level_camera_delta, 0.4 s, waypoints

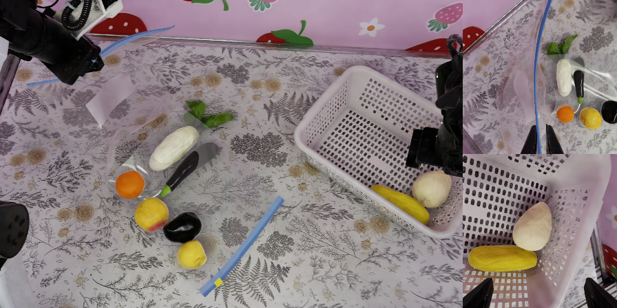R 398 679 341, 32 95 7, 89 -27 -37, 85. L -205 528 447, 31 87 39, 72 5 -69, 8. Camera 839, 2 88 48, 100 -2 0

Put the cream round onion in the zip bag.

R512562508499501503501 L500500500500500500492
